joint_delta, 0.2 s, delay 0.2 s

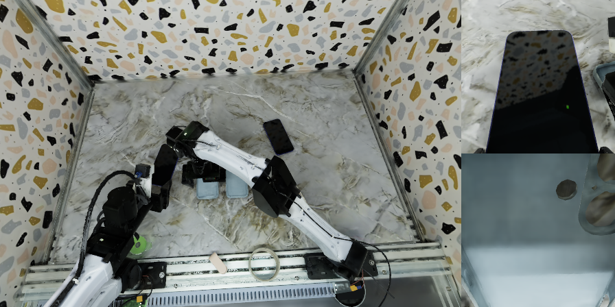R joints 53 154 145 -91 -10 52, 265 84 19, -22 -4 -98, -1 -100 4, 91. L joints -16 41 9 2 -1 0, 257 229 87, 83 -24 -50, -28 -96 0, 71. Camera -8 10 775, 45 -1 -89, -5 -100 -1

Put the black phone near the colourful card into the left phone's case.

R501498503509498504501 L500500500500500500459
